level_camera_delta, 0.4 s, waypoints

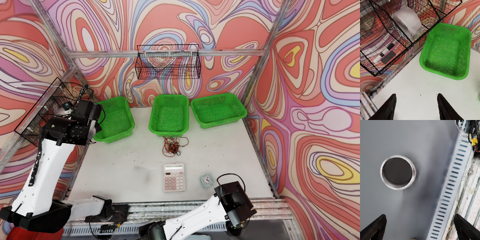R -141 780 -15, -32 94 -9, -29 -1 96, 91. L -417 511 378, -56 63 53, 72 5 69, 55. Camera 881, -1 77 64, 100 1 0

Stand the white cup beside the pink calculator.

R483512464500487499500 L476481500510483506499
